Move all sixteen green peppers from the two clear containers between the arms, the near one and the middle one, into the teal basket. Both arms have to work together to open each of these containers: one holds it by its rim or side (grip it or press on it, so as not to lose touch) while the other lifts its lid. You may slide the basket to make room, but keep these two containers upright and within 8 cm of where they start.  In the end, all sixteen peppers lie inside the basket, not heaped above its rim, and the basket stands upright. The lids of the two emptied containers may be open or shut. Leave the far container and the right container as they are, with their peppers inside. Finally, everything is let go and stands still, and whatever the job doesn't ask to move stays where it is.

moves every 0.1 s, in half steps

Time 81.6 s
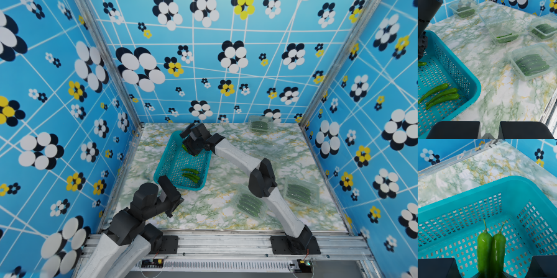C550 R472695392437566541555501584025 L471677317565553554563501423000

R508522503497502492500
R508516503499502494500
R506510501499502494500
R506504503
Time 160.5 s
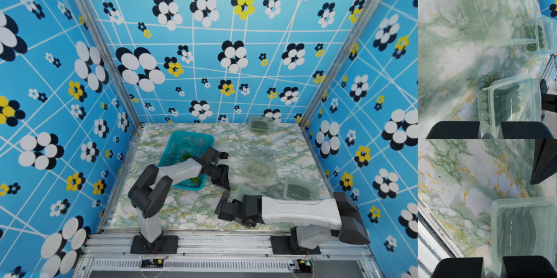C550 R539697306501594535547468583000 L523703339574566491558430458000

L507530491496504496500
L503536486494504497500
L503534486496504496500
L503532486496502496500
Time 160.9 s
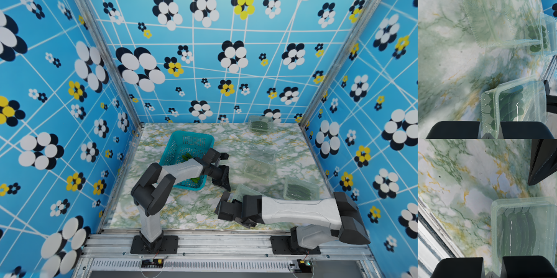C550 R539697306501594535547468583000 L524706339574566491558430459000

L503526486496502496500
L503522486496502496500
L501518486496504496500
L501516484496502496500
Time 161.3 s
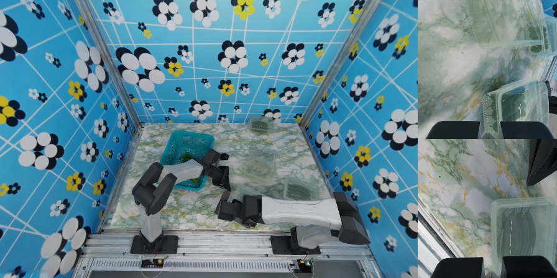C550 R539697306501594535547468583000 L524707340575566491557430458000

L499516484496504498500
L499516484
L499512486
L501508488
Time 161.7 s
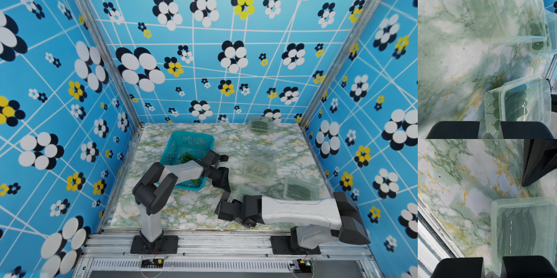C550 R539697306501594535547468583000 L524709338575566490557429459000

L503502494
hold
hold
hold
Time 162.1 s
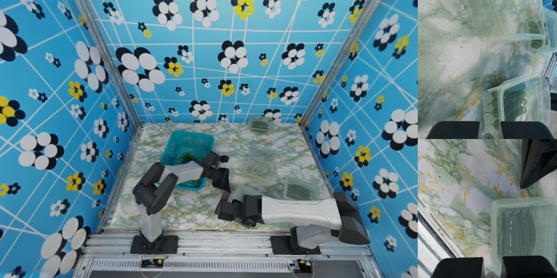C550 R539697306501594535547468583000 L524709337575565489556428458000

hold
R496514498500498504500 L506508501
R494528497501496508500 L512518501500498500500
R494544499505496511500 L518526502
R494554501507494513500 L520528504
R489548507511494515500 L524526504
